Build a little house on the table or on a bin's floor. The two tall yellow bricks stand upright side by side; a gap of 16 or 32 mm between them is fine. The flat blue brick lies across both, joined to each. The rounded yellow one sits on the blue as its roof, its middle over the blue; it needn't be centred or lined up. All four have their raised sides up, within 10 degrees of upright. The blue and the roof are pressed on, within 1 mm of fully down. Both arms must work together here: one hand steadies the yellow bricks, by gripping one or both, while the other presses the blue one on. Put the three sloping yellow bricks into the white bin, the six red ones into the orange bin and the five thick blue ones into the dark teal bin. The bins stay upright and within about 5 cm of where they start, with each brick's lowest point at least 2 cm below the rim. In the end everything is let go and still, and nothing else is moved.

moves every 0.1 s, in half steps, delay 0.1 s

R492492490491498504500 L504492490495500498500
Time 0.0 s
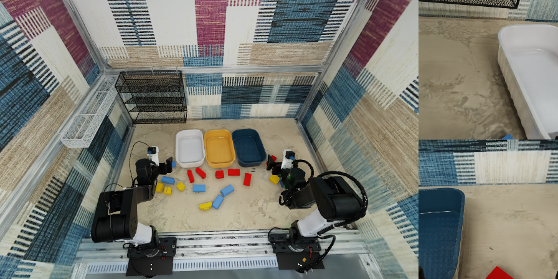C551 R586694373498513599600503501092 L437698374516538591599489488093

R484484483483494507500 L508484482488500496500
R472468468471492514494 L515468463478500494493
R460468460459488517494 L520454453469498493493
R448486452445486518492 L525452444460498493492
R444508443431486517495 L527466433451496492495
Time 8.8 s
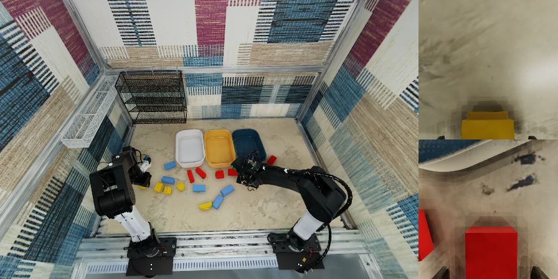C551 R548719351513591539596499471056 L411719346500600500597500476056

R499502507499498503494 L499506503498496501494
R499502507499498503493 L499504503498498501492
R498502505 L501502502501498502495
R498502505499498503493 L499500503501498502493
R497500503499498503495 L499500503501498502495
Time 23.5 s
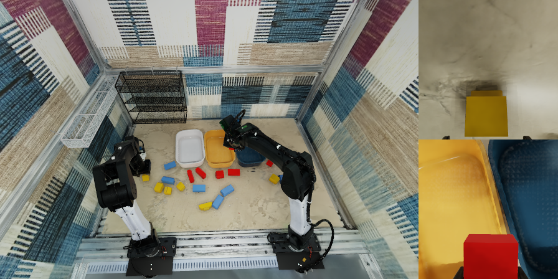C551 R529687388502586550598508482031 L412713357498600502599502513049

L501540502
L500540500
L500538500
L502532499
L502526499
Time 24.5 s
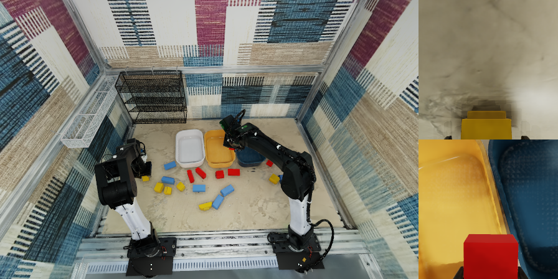C551 R529687388502586550598508482031 L412718357498600502599502513047

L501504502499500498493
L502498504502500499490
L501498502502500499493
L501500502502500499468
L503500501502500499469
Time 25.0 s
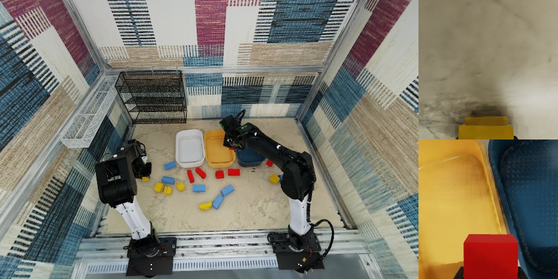C551 R529687388502586550598508482031 L411720357499600500599501513031

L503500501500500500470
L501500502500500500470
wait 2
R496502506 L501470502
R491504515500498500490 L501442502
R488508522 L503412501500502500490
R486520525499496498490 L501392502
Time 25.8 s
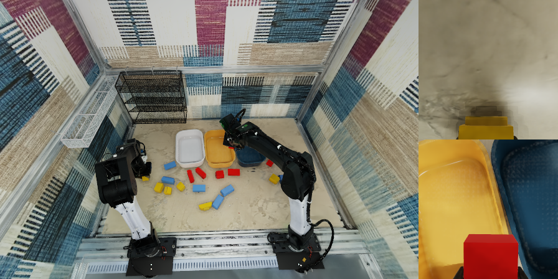C551 R528685389501585552598510482031 L412717357499600499599501514031

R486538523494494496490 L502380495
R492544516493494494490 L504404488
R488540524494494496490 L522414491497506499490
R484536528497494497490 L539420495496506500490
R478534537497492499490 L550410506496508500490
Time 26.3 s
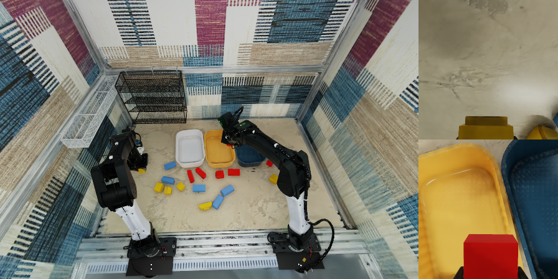C551 R525685393500585553598510483031 L412702359499600501599501513031

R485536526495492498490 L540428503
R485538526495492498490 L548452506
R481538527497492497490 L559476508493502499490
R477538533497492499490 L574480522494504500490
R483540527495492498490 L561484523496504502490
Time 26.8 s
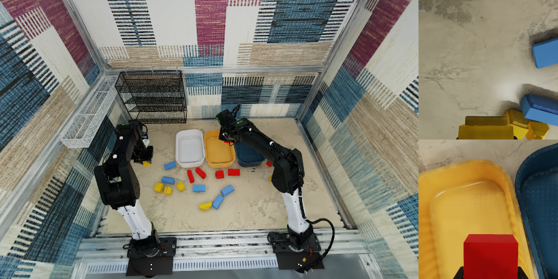C551 R523686398499584555598511485031 L420692363499600502600500510031

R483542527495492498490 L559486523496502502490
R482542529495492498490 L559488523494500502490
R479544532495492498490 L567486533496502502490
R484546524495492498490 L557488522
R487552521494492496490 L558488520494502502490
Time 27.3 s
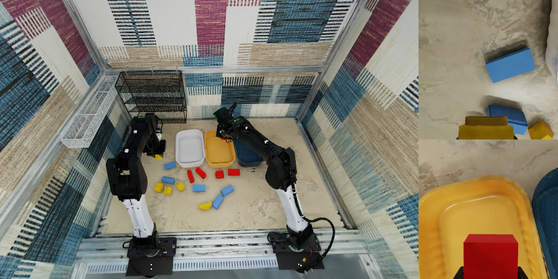C551 R519687405497582557598513488031 L436690372500600503600500504031

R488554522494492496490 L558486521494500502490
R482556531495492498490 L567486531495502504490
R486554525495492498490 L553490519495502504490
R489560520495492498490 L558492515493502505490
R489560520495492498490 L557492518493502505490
